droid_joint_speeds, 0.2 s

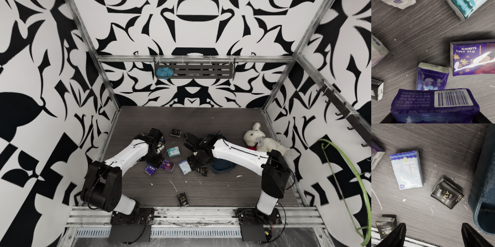R joints 54 104 84 -63 3 32, 221 -16 120, 11 6 -99, 37 -93 -2, 67. L joints -19 85 56 -56 -3 9, 250 230 83, 9 3 -100, -45 -89 -7, 64. Camera -124 64 897, 62 -1 -78, 0 -100 1

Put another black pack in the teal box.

[0.77, 0.38, 0.30, -0.20, -0.10, 0.73, 0.23, 0.18, 0.06, 0.08, -0.08, -0.02, 0.31, 0.32]
